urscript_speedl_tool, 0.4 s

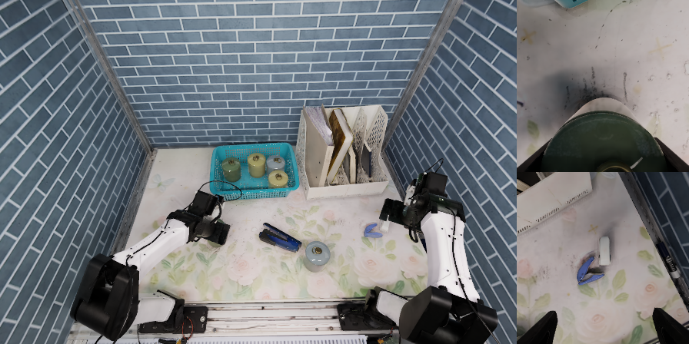R 439 710 375, 17 91 37, 91 0 -41, 90. L -174 816 393, 13 92 36, 94 1 -35, 81. Camera 883, -1 78 63, 100 2 0

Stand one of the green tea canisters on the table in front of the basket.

speedl(in_tool([0.000, 0.000, 0.000, 0.00, 0.00, 0.00]), a=5) # right
rq_move(0) # right
speedl(in_tool([0.001, 0.000, 0.001, 0.00, 0.00, 0.00]), a=5) # left
rq_move(67) # left
